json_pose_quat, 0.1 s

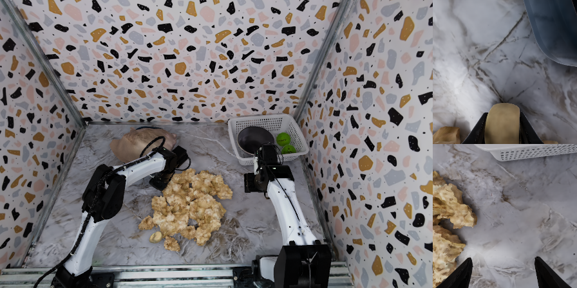R 287 -306 164, 38 -1 -92, -1 -100 1, 66. L 381 91 23, 16 33 -93, 89 -46 -1, 31. Camera -130 -106 930, 63 -6 -78, -5 -100 4
{"right": {"position": [0.287, -0.306, 0.164], "rotation": [0.003, 0.981, -0.003, 0.195], "gripper": 0.066}, "left": {"position": [0.381, 0.091, 0.023], "rotation": [0.103, -0.840, -0.509, -0.157], "gripper": 0.031}}

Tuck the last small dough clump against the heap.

{"right": {"position": [0.287, -0.306, 0.165], "rotation": [0.003, 0.981, -0.003, 0.196], "gripper": 0.065}, "left": {"position": [0.376, 0.085, 0.017], "rotation": [0.096, -0.842, -0.511, -0.142], "gripper": 0.045}}
